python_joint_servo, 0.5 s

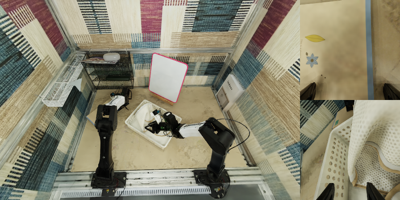R joints 41 106 48 32 -29 23, 300 67 80, 25 88 -41, 69 -46 -56, 48. L joints -8 133 102 -41 -31 -49, 515 318 18, 32 47 -82, 74 -67 -9, 92. Camera -111 59 880, 63 -1 -78, -3 -100 -1
right.servo_j([0.717, 1.851, 0.829, 0.555, -0.514, 0.397])
right.gripper.move(0.048)
left.servo_j([-0.138, 2.313, 1.786, -0.719, -0.534, -0.861])
left.gripper.move(0.092)

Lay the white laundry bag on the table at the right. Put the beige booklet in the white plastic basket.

right.servo_j([0.770, 2.018, 0.970, 0.632, -0.431, 0.432])
right.gripper.move(0.026)
left.servo_j([-0.072, 2.147, 1.508, -0.590, -0.465, -0.682])
